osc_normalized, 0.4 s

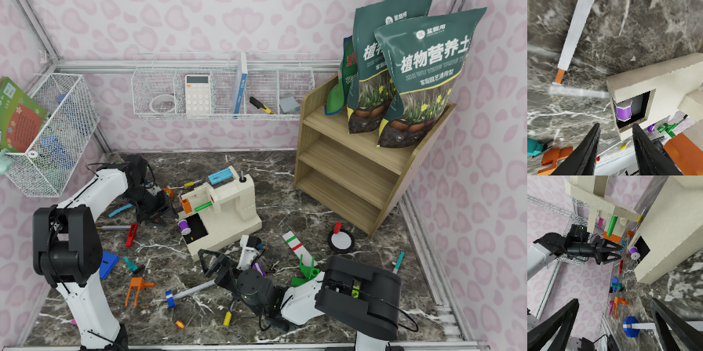R 222 85 129, 68 72 -15, 14 -32 -94, 94. L 374 239 79, 2 -40 -92, 37 -85 38, 40. Camera -122 -55 879, 64 0 -77, -1 -100 -1

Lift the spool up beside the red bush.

[0.000, 0.000, 0.000, 0.000, 0.000, 0.000, -1.00, 0.010, -0.036, -0.016, -0.037, 0.028, 0.082, 0.14]
